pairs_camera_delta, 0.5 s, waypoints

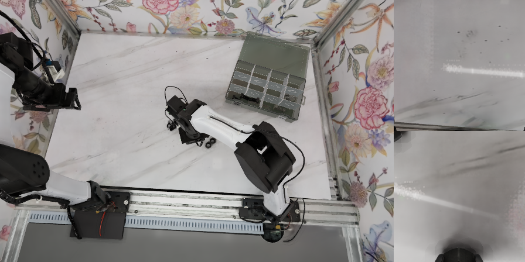R -10 31 805, 1 33 94, 97 -24 7, 23. L -426 -75 648, 0 32 95, 100 -4 2, 95. Camera 792, 0 -31 -95

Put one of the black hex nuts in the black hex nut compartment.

R: position x=+98 y=-91 z=-68 rotation rx=+5.9 ry=-2.9 rz=+10.3 grip=-23 | L: position x=+0 y=+0 z=+0
